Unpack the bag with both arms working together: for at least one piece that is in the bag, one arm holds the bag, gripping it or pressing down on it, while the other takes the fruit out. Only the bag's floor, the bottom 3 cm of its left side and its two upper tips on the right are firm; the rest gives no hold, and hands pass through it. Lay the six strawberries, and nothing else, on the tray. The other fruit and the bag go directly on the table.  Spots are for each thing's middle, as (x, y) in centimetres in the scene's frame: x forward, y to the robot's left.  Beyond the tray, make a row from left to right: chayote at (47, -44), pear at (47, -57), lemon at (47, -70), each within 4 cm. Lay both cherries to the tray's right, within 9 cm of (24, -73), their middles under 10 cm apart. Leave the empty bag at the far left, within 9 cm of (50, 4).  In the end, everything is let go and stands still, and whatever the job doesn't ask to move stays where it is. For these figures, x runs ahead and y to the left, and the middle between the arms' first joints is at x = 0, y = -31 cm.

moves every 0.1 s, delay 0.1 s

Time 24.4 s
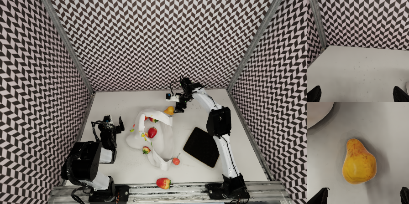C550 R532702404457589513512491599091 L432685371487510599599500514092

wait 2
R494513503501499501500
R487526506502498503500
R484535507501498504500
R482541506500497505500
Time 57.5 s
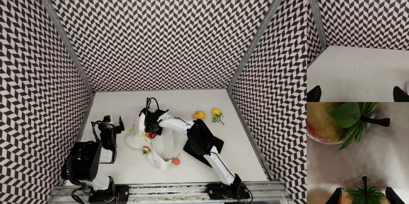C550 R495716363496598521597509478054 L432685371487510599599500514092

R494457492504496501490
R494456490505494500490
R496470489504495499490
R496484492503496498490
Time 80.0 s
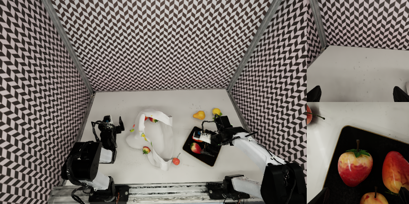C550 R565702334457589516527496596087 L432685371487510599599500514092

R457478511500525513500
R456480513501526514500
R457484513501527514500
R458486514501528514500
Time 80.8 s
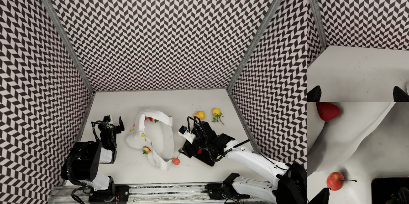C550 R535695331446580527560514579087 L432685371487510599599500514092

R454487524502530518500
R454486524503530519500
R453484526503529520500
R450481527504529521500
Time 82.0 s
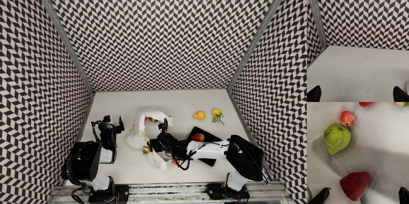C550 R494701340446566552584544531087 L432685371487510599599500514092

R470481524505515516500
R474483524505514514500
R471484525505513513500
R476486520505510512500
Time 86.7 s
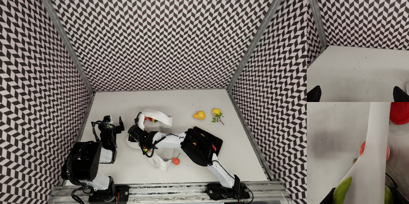C550 R463713358457569558589542516064 L432685371487510599599500514092

R502503500500500499460
R502503500500500499460
R503499499
R503495498
R510480492
R517465487
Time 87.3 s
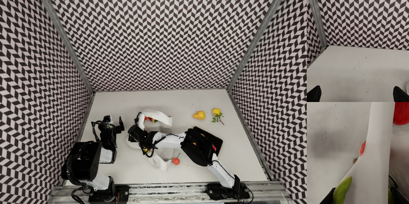C550 R463713358457569558589541517064 L432685371487510599599500514092

R517466488
R510467492
R501472496502501504490
R500480497501500503490
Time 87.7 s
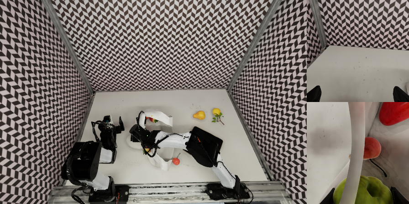C550 R468709356460571557591539516064 L432685371487510599599500514092

R500482496501500503490
R499481497501500504490
R498481497502500504490
R497483499502500504490
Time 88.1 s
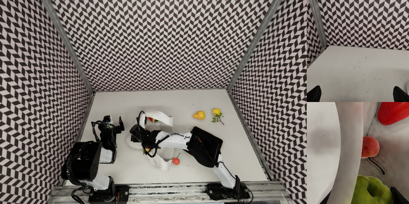C550 R468708355460571557591538516064 L432685371487510599599500514092

R498490500501501503490
R499498501
R500502501
R500503501
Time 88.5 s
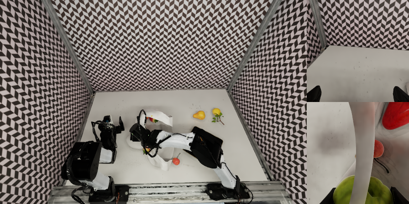C550 R468703355458570558590540517064 L432685371487510599599500514092

R500503501
R499502501
R499502501
R499502501
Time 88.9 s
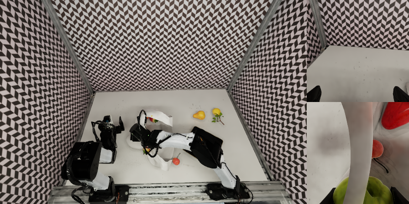C550 R468704355458570558590541516064 L432685371487510599599500514092

R500502501
R500502500
R500502500
R509492494
R517482488
R532470479500500501490
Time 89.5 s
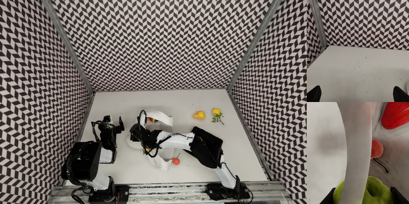C550 R469704355458570558590540516064 L432685371487510599599500514092

R540454474501501503490
R542454475502501504490
R539462479502501503490
R538477482
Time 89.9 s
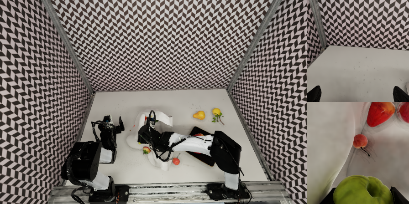C550 R481693347457568559589543516064 L432685371487510599599500514092

R540488484499501499490
R543491485
R545490488499501500490
R545491492
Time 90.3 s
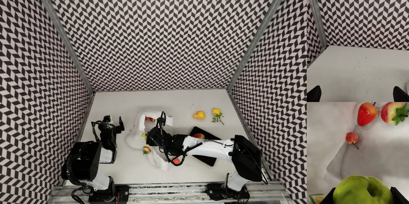C550 R494688342457568560589543515064 L432685371487510599599500514092

R547494496
R545497498
R543501501
R541503504500496499490
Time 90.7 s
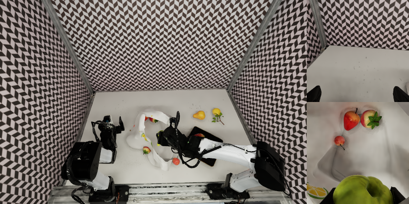C550 R509685342458567562589545512064 L432685371487510599599500514092

R540505506500496499490
R536506510500495499490
R532505515500494500490
R529505518500493500490
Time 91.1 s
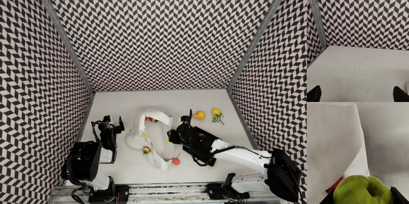C550 R525688346461568562590543509064 L432685371487510599599500514092

R525507521500492500490
R521507524501491500490
R518508526501491501490
R514512529501490500490
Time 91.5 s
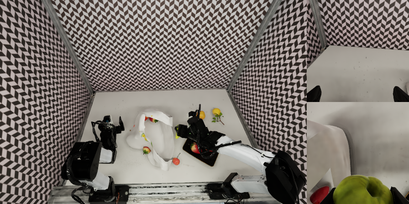C550 R536690355462568563590543508064 L432685371487510599599500514092

R511516531500490499490
R508514533500490500490
R504508538502491501490
R501502543504491502490
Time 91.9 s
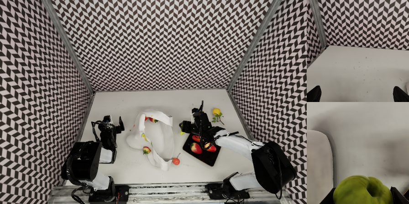C550 R544698365463572559591541507064 L432685371487510599599500514092

R499502544504491502490
R498506544504492502490
R497509543503492502490
R496511541503492501490
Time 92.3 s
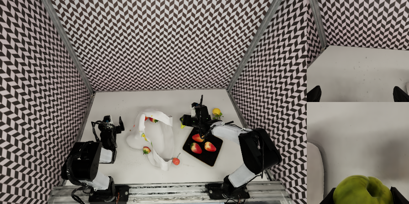C550 R546702378462571559591541509064 L432685371487510599599500514092

R495505530503493502490
R494505525503494502490
R493505522503494502490
R493508523502495502490
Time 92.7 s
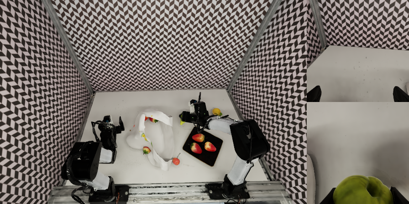C550 R546706387461571559591540512064 L432685371487510599599500514092

R494509521501495501490
R495504514501495502490
R495503511502495502490
R495504509502496502490
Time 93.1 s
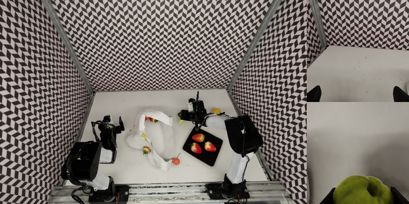C550 R546709392461571558591540512064 L432685371487510599599500514092

R495506509501496502490
R495508509501496502490
R494506510501496502490
R494505510502496502490
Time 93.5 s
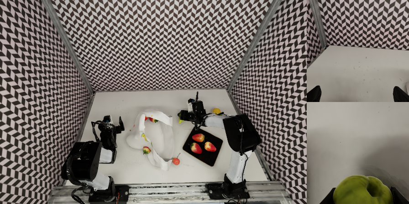C550 R545711393461571558591540513064 L432685371487510599599500514092

R495504509502496502490
R495501507502496502518
R495500506501496502518
R496499506501496502516
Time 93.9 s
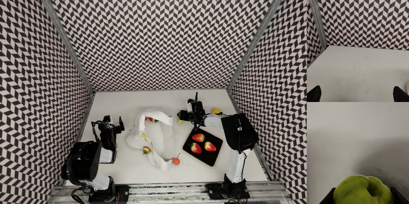C550 R545713394460571559591540513073 L432685371487510599599500514092

R496500505501496502500
R496501504501496501500
R497502502500497501500
R498501501
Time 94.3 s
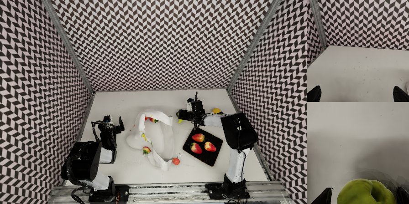C550 R545713395459570559590541515081 L432685371487510599599500514092

hold
hold
hold
hold
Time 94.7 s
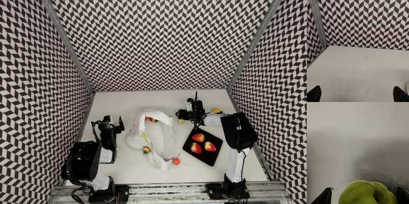C550 R544713395457569558589541517081 L432685371487510599599500514092

hold
R505490491
R510479483501500499500
R512470471507501497500
R511463463514501496500
R504463461520501494490
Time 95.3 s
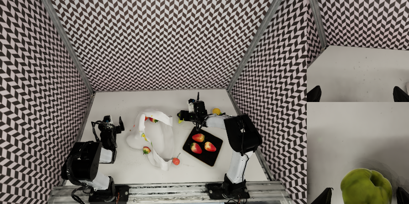C550 R547709390458569559590540517081 L432685371487510599599500514092

R499466465524501493490
R492469466527501491492
R491469467529502491500
R489468469530503490500
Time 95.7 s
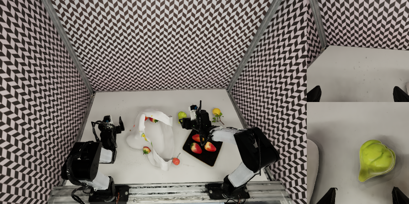C550 R545703376460559570591530527070 L432685371487510599599500514092

R488466471530504491500
R486466473529504491500
R486468474527504491500
R484471476523503492500
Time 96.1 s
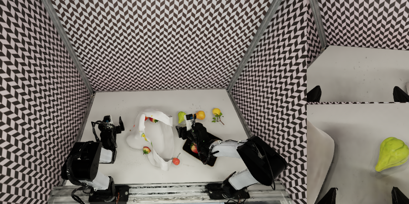C550 R538698364461545580592513537069 L432685371487510599599500514092

R482473476520503492500
R481475476517502493500
R478480478512500494500
R476485482506499494500
